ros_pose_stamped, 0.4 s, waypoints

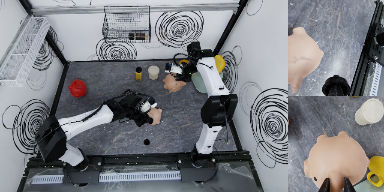R 420 -229 210, 23 31 -92, 96 -20 18, 22. L 188 -57 156, -2 -69 -73, -82 -41 41, 1. Camera -109 -23 915, 51 -1 -86, -3 -100 0
right_pose: {position: {x: 0.4202, y: -0.2289, z: 0.2102}, orientation: {x: -0.751, y: -0.630, z: -0.194, w: 0.045}}
right_gripper: {position: 0.0216}
left_pose: {position: {x: 0.1878, y: -0.0571, z: 0.1564}, orientation: {x: 0.823, y: -0.431, z: 0.159, w: 0.333}}
left_gripper: {position: 0.0007}

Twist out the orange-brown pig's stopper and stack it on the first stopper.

right_pose: {position: {x: 0.4433, y: -0.2612, z: 0.1883}, orientation: {x: -0.747, y: -0.651, z: -0.102, w: -0.083}}
right_gripper: {position: 0.0000}
left_pose: {position: {x: 0.1505, y: -0.0473, z: 0.1123}, orientation: {x: 0.853, y: -0.476, z: 0.087, w: 0.192}}
left_gripper: {position: 0.0000}
